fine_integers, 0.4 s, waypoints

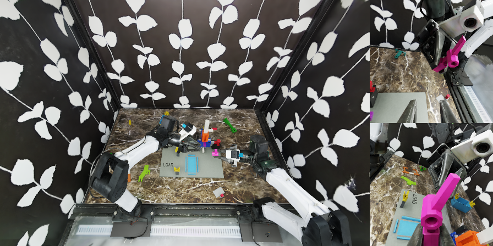R 213 -94 241, 15 97 -18, 90 -6 44, 15. L 245 -4 248, -23 -95 -20, -95 17 27, 26. Camera -124 59 883, 63 0 -77, 1 -100 1
21271,-9353,24143,-12066,-16539,-15142,1540,24497,-439,24799,13232,-12707,7601,2641

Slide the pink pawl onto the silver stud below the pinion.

23747,-9535,23389,-8287,-19698,-18928,0,23759,-1940,24654,13064,-12498,6829,2631
